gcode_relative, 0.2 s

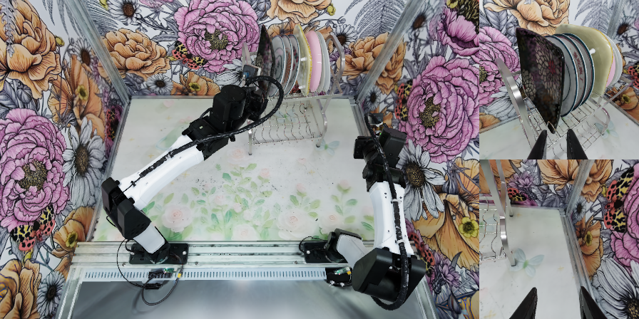R 327 -408 253, 83 -26 -49, -17 -96 22, 40. L 384 -27 414, 86 -48 -19, -49 -87 0, 18. Camera -153 30 951, 50 -1 -87, -1 -100 1

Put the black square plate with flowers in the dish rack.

M2
